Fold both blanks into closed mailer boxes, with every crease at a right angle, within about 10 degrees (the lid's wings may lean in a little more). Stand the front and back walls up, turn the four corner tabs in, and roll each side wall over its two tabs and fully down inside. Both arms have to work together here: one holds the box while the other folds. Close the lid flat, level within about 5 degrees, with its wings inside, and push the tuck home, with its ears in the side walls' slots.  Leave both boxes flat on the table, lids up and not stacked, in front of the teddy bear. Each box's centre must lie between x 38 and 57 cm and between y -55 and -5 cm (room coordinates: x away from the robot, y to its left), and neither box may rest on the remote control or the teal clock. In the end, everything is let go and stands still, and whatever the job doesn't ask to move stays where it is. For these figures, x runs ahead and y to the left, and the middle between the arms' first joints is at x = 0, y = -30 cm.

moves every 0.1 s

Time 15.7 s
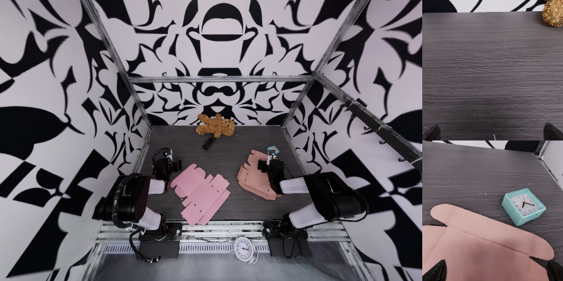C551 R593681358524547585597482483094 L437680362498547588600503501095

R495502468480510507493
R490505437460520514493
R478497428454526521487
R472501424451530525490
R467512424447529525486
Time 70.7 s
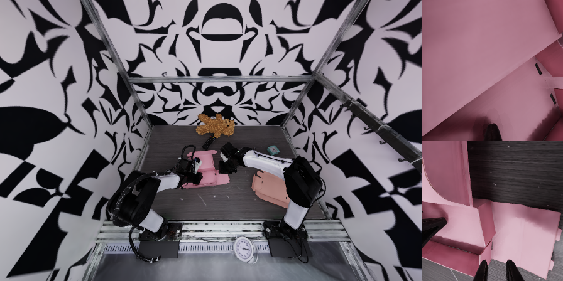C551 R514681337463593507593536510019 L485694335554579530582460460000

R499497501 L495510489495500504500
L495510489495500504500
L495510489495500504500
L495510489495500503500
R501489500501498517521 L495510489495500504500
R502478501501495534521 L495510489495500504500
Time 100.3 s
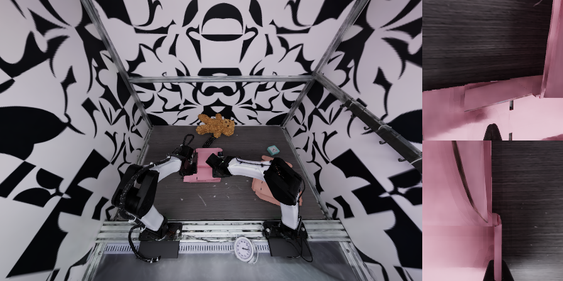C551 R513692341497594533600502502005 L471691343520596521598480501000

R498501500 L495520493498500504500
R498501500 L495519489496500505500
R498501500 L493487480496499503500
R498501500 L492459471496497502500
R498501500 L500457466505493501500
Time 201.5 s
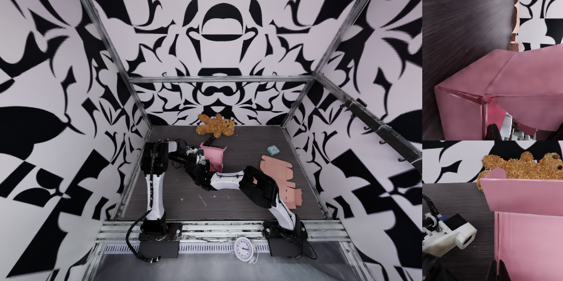C551 R485671361499529596600503500003 L484685352593531481530405495000

R498500503501502501519 L498505499
R499499504501502501514 L498505499
R503500509501503500500 L498505499
R506502511500504499500 L498505499
R508505509500503498500 L498505499
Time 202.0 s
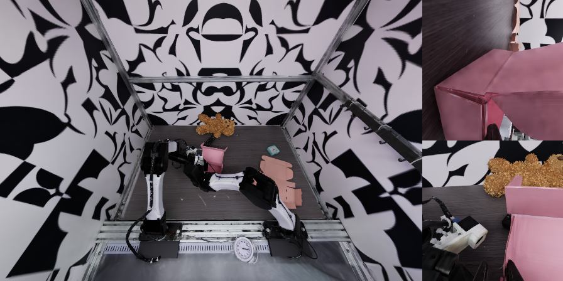C551 R481669359497528596600506501019 L484685352593531481530405495000

R507506494498502500505 L498505499
R504506478497501502505 L498505499
R504508448488490513494 L498505499
R506506424481479524492 L498505499
R518498431478477535488 L498505499
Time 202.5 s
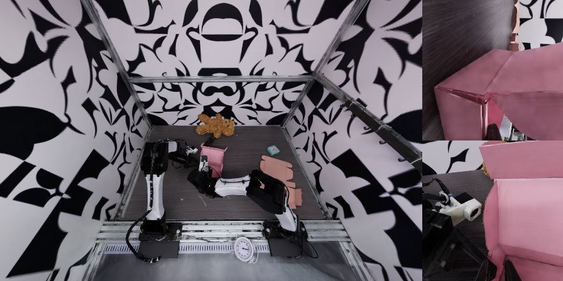C551 R487673346486538591598517508014 L484685352593531481530405495000

R523489453478480543493 L498505499
R528495468475482544488 L498505499
R533506471473481542492 L498505499
R534511474464478539500 L498505499
R532510477457475538500 L498505499
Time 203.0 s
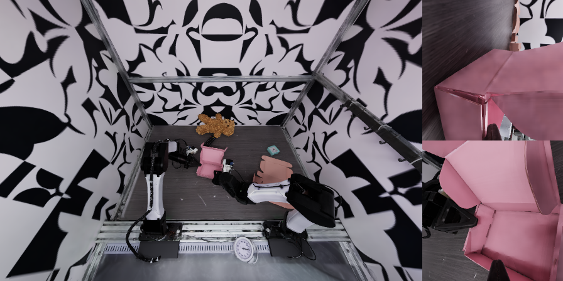C551 R507675336452552571578563507000 L484685352593531481530405495000

R534502486456475537500 L498505499
R536500486458474536500 L498505499
R530507489466469526500 L498505499
R523512492475464518500 L498505499
R517511510483468514500 L498505499
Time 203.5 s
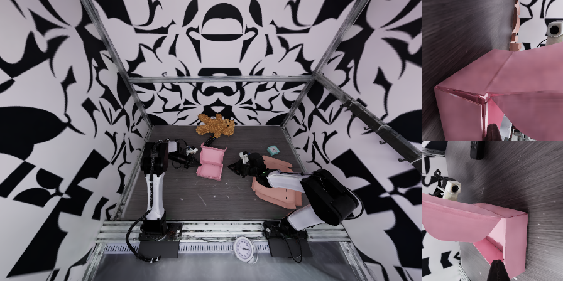C551 R527676345424553539552584486000 L484685352593531481530405495000

R517507528489474512500 L498505499
R509503516493480509500 L498505499
R500502496496484507500 L498505499
R492504478496486505500 L498505499
R491506477496489504500 L498505499
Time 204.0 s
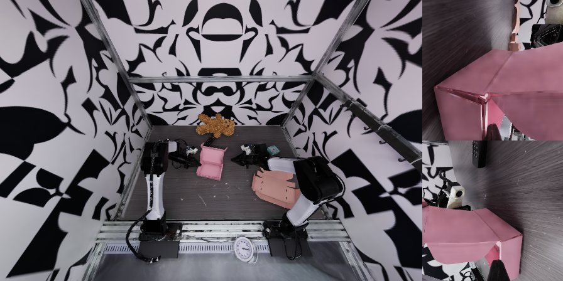C551 R532676355417548527547587487000 L484685352593531481530405495000

R492506482497491503500 L498505499
R493506484498492502500 L498505499
R494507486497494501500 L498505499
R497506490498496501500 L498505499
R499504494 L498505499
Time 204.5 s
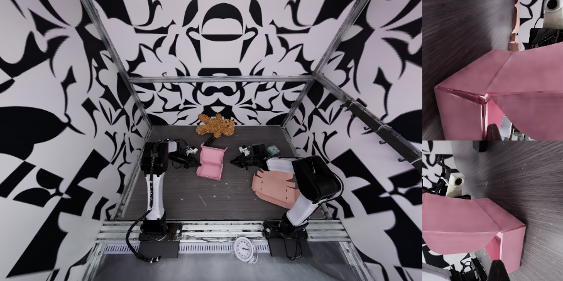C551 R530676352414547520546588489000 L484685352593531481530405495000

R501503497 L498505499
R501503499 L498505499
L498505499
L498505499
L498505499
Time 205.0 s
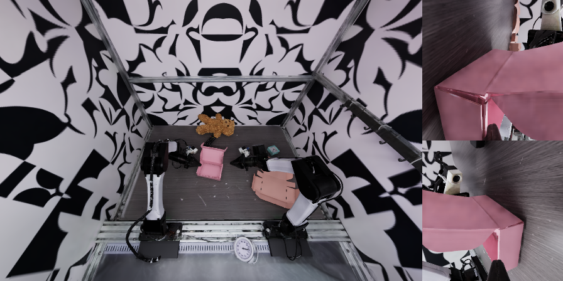C551 R530677350413547518545588489000 L484685352593531481530405495000

L498505499
L498505499
R501499502 L498505499
L498505499
L498505499
L498505499
R500500489504519490500 L498499498
R500500477508538480500 L498492497499500502500
R480492457513535473500 L498487497
R463476462521526471500 L498481498
R463474486527506476500 L498481498500500502500
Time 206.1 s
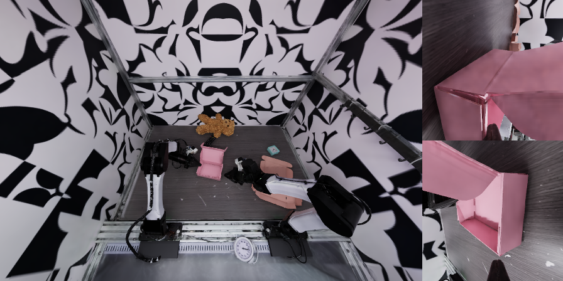C551 R520678331430562535563577488000 L484685352593531481530405495000

R474487498526490477500 L498482499
R486493514526484476500 L498482498
R484494514527478475500 L499482499
R479494507527474475500 L499482499
R477493504527471475500 L498482498501500501500
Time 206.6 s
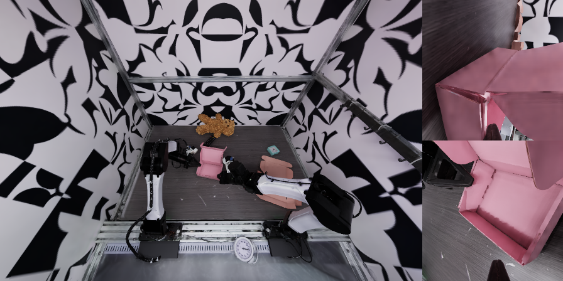C551 R508676329439569539580554528000 L483684351592534479533406494000

R474497509528465476500 L493483496502500501500
R471500513529461477500 L489484495503499500500
R469503518528459478500 L485487493503498499500
R468503518527459480500 L484492491503497499500
R471502518525463484500 L486496495503498499500
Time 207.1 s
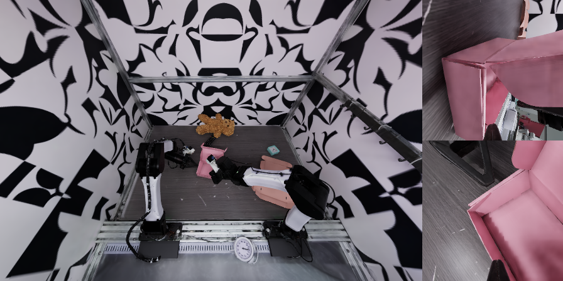C551 R496679335442574533565518574000 L477683348590539480538408494000

R476503517522468487500 L489498500503498499500
R480506515519472489500 L490501507505498499500
R481507515517475490500 L489503510505497499500
R484512516511483494500 L495511507505497500500
R487516517505492496500 L502518504504497500500
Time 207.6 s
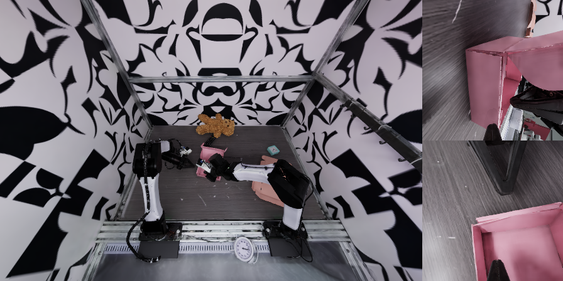C551 R489686339442576528539496592000 L473685349588543482542410492000

R492511514502497498500 L505516502503498499500
R494501511 L506509503502498498500
R495490509 L504502507503498497500
R494487509502500503500 L505500505502499496500
R494487509502501503500 L505499503501499496500
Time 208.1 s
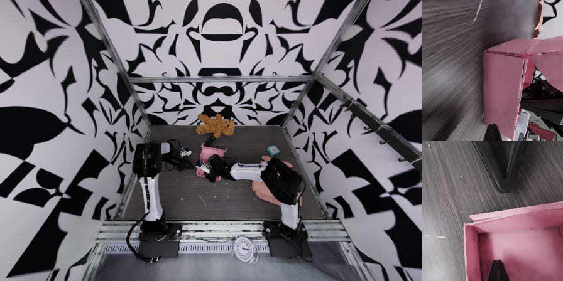C551 R488690340443578526536495593000 L472689349587546484545411491000

R494487509502501503500 L505498503501499495500
R496489508 L505498503501499496500
R498494504 L505498502501499496500
R500497502 L505498502500499496500
L504499501500499496500
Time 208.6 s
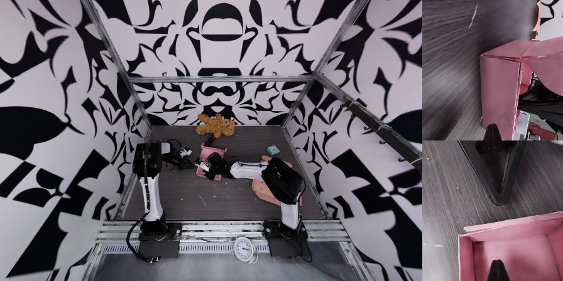C551 R487688342442576528537494593000 L473689350588545485543410490000

L502499500
hold
hold
L500502499
L500502499
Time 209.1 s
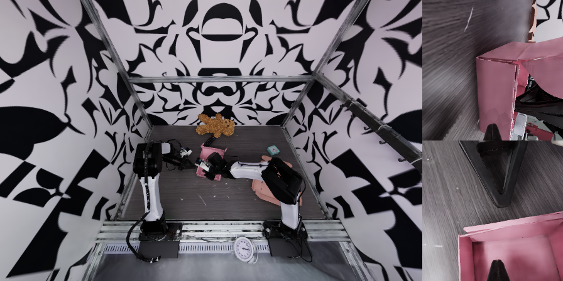C551 R487688342442576528537494593000 L474688350590542485541409490000

L499501499
hold
hold
R499505506499502499500 L508502499
R498512512499504498500 L516502499500498501500
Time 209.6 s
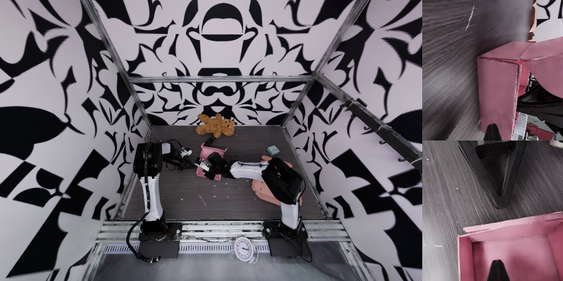C551 R487687342442576528537494593000 L474689350590542485541409490000

R495517513498502497500 L519501496500499501500
R494527509497501495500 L518496496501500501500
R494529504497500494500 L510488504504499500500
R492524501497500495500 L504486507505499500500
R490518500498500496500 L502486507504499500500
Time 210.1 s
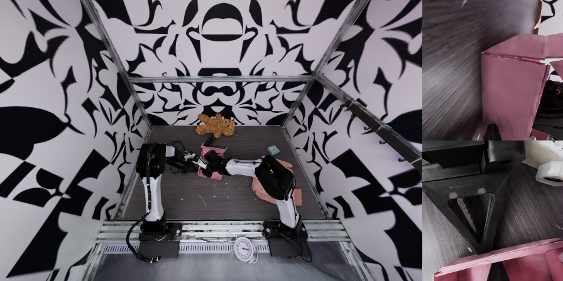C551 R483691347443578528538495592000 L479692346589542483542409494000

R487515501499501497500 L502486507504499500500
R489513500 L502486507504499500500
R490512499 L502486506504499500500
R491512496 L503486504503500499500
R492512494 L503488502
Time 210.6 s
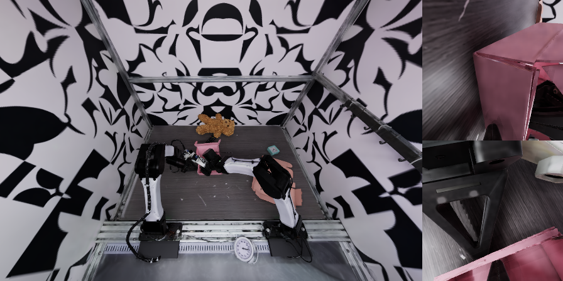C551 R482691350446579529540494591000 L479691347588544485543410491000

R492513493 L503491501
R492514492 L503493501
R491513491 L503494500
R491513491 L503496501
R491512491 L503498501
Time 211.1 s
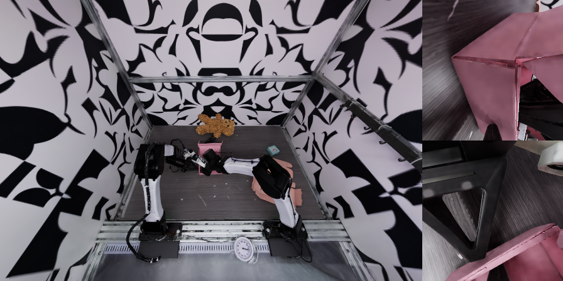C551 R483691350447579530541494591000 L479690347589544485543410492000

R490510492 L503498502
R490504493500497502500 L502499502
R490500493500497502500 L501500502
R491500493500497502500 L501500502
R491500494500497502500 L501500502
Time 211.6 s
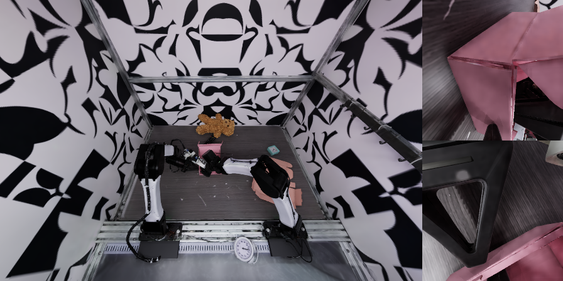C551 R483694350448580529541494591000 L479689347589543485542410492000

R501500494500497502500 L498500501
R512499495500496503500 L494500499
R518495492499496502500 L491500508502498500500
R522489488498497500500 L488502518502494500500
R527474489497501500500 L483497517499481498500
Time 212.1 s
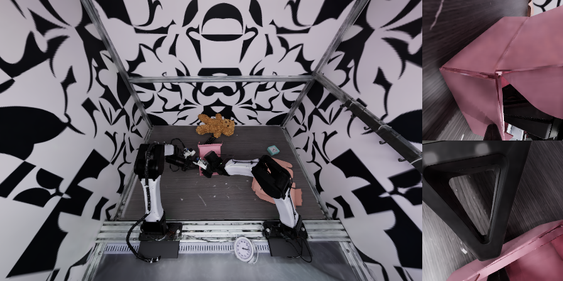C551 R484694347444579527539496592000 L480687349591540487539408490000

R530458492498505501500 L478494511495469496500
R529452499495521511500 L477495503491477498500
R527452505491536520500 L479494511492490500500
R529464507487544525500 L482498530496500501500
R530470511486548526500 L483504530494503502500
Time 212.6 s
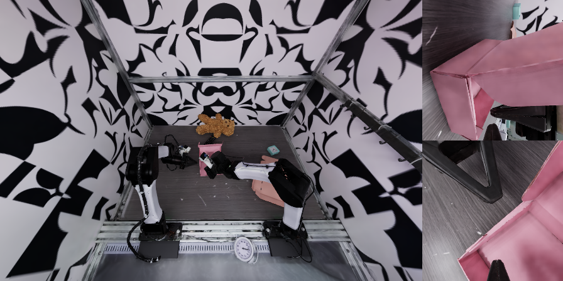C551 R491682343439572534560514579000 L477678354595533500533405499000

R528473511488549529500 L484513522491502503500
R526471510491549532500 L485516515490502504500
R526475507493550533500 L487515512491502504500
R528478507493550533500 L487514513491502504500
R529476508494551534500 L488515514492502504500
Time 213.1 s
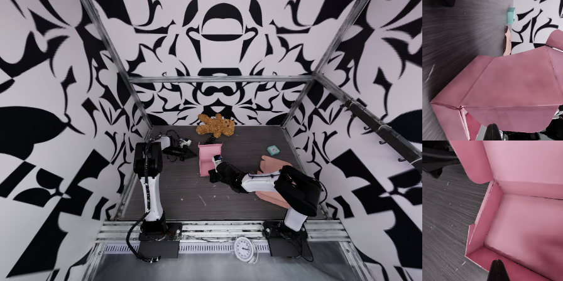C551 R496682338441561552581543540000 L477674363595531495531405499000

R529473509494551535500 L488516514491502504500
R528473513497549539500 L491519512492502505500
R528476517499548542500 L494520511492501505500
R527491515499543535500 L496522510493501505500
R525506510498537527500 L497522512494502506500
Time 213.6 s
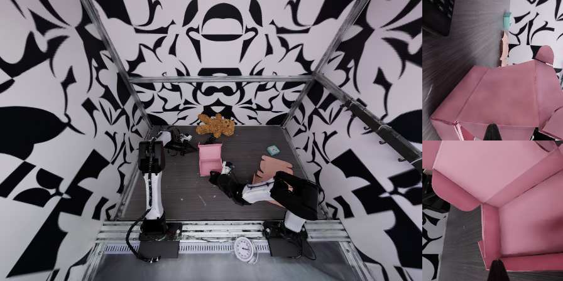C551 R499678336450544574564577498000 L477671371595530494530405498000

R524509508499527516500 L496525507494501506500
R525503510500520509500 L494527501493501506500
R524495513502515504500 L490528496492500506500
R523495513503512501500 L488528497492499506500
R522497511503510499500 L488528498493499506500
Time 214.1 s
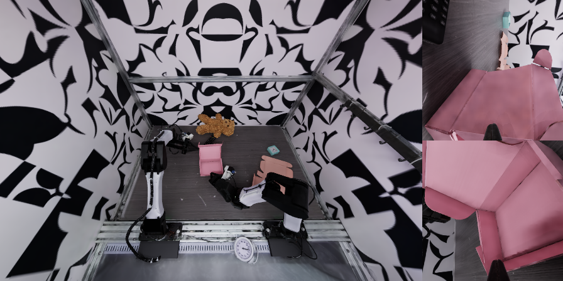C551 R500681336456539581550586485000 L479671373595530492530405498000

R521498511503509498500 L488528499494499506500
R518499508502507497500 L490526498494500506500
R514497507502505498500 L492521498496500506500
R509496505501503499500 L492512499499500505500
R504496503 L494505500500500504500
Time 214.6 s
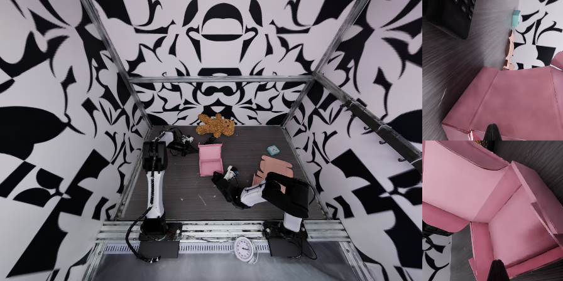C551 R505682338462539584550585483000 L478677373594533490533406504000

R500495501 L496502500
R499497500
hold
L501498500
L501497500
L501498500
L501498500
L501498500
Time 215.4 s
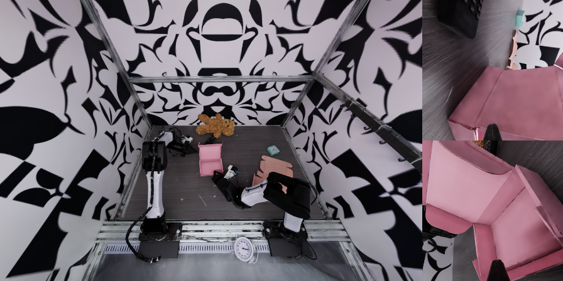C551 R505680338462538584550585484000 L477678373593535490535407504000

L501498500
L501498500
L501498500
L501498500
L501498500
L500498500
L500498500
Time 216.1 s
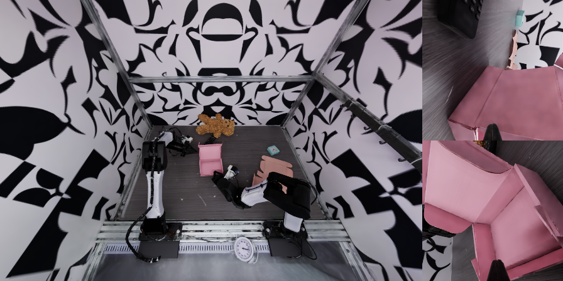C551 R505681338462539584550585484000 L477678373593535490535407504000

R494504493500482486514
R490509485500464473508
R492509484500456467510 L501498500
R496511481499453465500
R499513480498454465510
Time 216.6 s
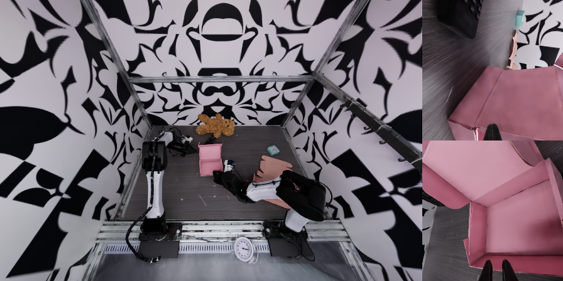C551 R505680337447552567574566506013 L477678373593535490535407504000

R498512480498454466507
R495504482500454470510
R495499483501454471507
R494501484503452473508 L502498501501499499500
R493503485505449475505 L504498501
